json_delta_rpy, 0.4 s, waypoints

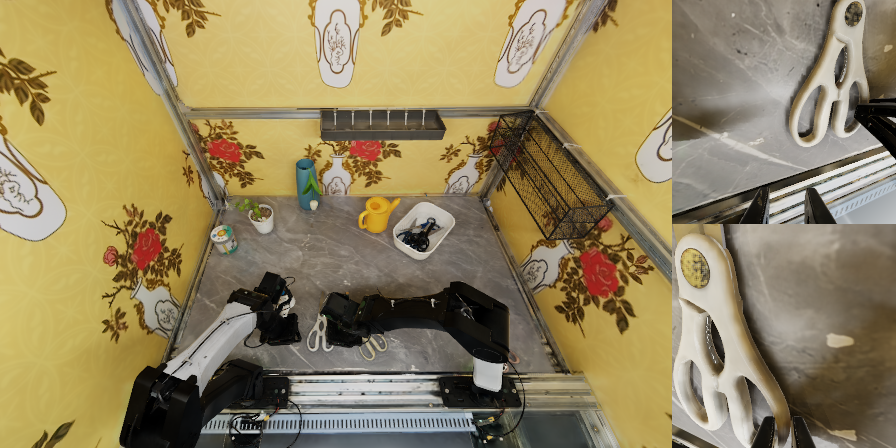R 136 82 16, -1 36 -93, -2 -93 -36, 9. L 124 196 69, -7 -39 -92, 1 -92 39, 20. Camera -126 69 888, 63 1 -77, 0 -100 -1

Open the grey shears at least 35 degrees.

{"right": {"grip": 0.00}, "left": {"position": {"x": 16.5, "y": -26.5, "z": -47.8}, "rotation": {"roll": -0.3, "pitch": -3.0, "yaw": 1.3}, "grip": 0.22}}
